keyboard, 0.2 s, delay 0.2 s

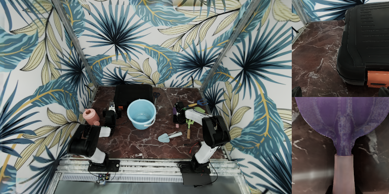R 290 872 421, 2 99 17, 99 0 -14, 23. L -256 788 490, -20 35 92, 97 17 15, 93. Camera 886, 2 78 62, 100 -3 0

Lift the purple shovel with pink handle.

R> r2 x23 L> d1 r2 w1 x4
